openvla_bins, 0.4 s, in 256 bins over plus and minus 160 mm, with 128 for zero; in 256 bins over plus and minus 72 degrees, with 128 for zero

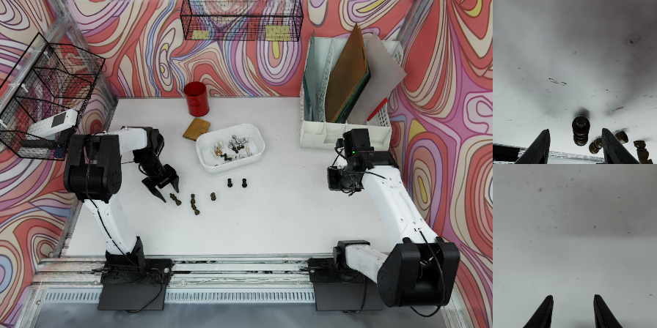R 278 58 851, 1 25 97, 100 -1 -1, 37. L -262 103 959, 27 76 59, 73 -57 39, 50. Camera 879, -1 -56 -83

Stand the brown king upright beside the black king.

128 128 128 128 128 128 106 126 129 135 127 128 128 147
